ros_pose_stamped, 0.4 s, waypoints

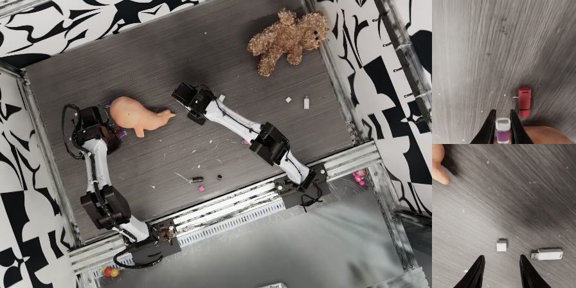R 368 -38 53, 4 4 -100, 63 -78 0, 41. L 384 305 42, 0 -1 -100, 97 25 0, 17. Camera 172 -28 1389, 5 -1 -100, -34 -94 0
right_pose: {position: {x: 0.3684, y: -0.0381, z: 0.0533}, orientation: {x: -0.943, y: -0.331, z: -0.027, w: 0.009}}
right_gripper: {position: 0.0407}
left_pose: {position: {x: 0.3843, y: 0.3047, z: 0.0416}, orientation: {x: 0.614, y: 0.790, z: -0.005, w: 0.005}}
left_gripper: {position: 0.0169}

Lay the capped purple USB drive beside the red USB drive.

right_pose: {position: {x: 0.3548, y: -0.0463, z: 0.0452}, orientation: {x: -0.942, y: -0.336, z: 0.005, w: 0.000}}
right_gripper: {position: 0.0410}
left_pose: {position: {x: 0.3815, y: 0.3061, z: 0.0424}, orientation: {x: 0.613, y: 0.790, z: -0.008, w: -0.004}}
left_gripper: {position: 0.0098}
